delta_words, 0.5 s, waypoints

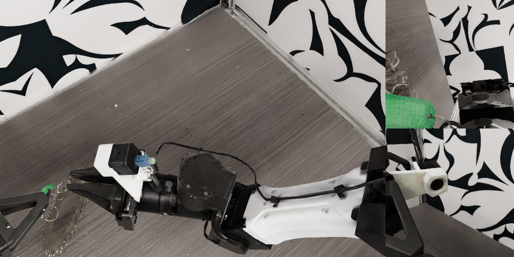R -164 517 215, -99 -9 12, 12 1 99, 16. L -222 530 186, 70 22 68, 33 -94 -4, 17. Camera 753, 0 86 50, 100 0 0

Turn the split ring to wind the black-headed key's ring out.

R right 7 up 5 away 6 tipnear 1 ccw 7 tipright 20 open 1 L right 10 up 17 away 5 tipaway 10 cw 3 tipleft 21 close 16
